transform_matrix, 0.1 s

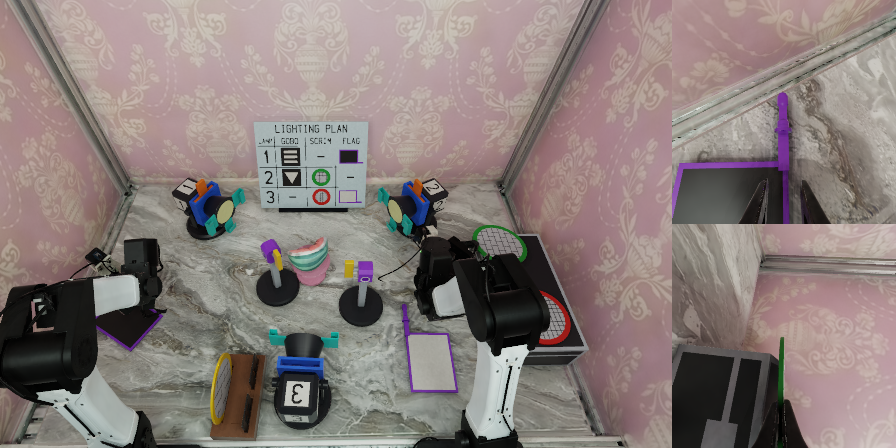R 437 -383 105, 65 -75 -14, 12 -9 99, 4. L 358 448 45, 38 64 -67, 86 -51 1, 22. Camera -127 -39 879, 63 -1 -77, -1 -100 1
right matrix: 0.751 0.115 0.650 0.437 0.659 -0.092 -0.746 -0.383 -0.027 0.989 -0.145 0.105; gripper: 0.004
left matrix: 0.336 0.863 0.378 0.358 0.583 -0.506 0.636 0.448 0.740 0.007 -0.673 0.045; gripper: 0.022

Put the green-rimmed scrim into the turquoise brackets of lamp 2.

right matrix: 0.754 0.090 0.651 0.436 0.657 -0.099 -0.747 -0.383 -0.003 0.991 -0.134 0.130; gripper: 0.000
left matrix: 0.334 0.863 0.380 0.358 0.584 -0.506 0.635 0.448 0.740 0.009 -0.673 0.045; gripper: 0.023
